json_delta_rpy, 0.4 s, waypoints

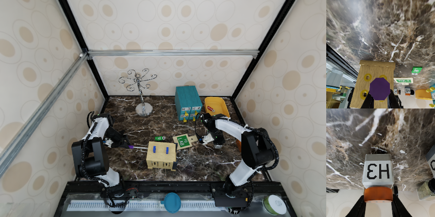R 265 -303 78, -1 -50 -87, 100 2 -3, 35. L 214 277 120, -12 -51 -85, 99 -8 -9, 17. Camera -137 68 883, 65 0 -76, 0 -100 1

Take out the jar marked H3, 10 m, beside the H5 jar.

{"right": {"position": {"x": 3.8, "y": 1.4, "z": -5.9}, "rotation": {"roll": 0.4, "pitch": -1.2, "yaw": -0.3}, "grip": 0.32}, "left": {"position": {"x": 2.3, "y": -14.7, "z": 0.0}, "rotation": {"roll": 0.0, "pitch": -0.1, "yaw": 0.2}, "grip": 0.00}}
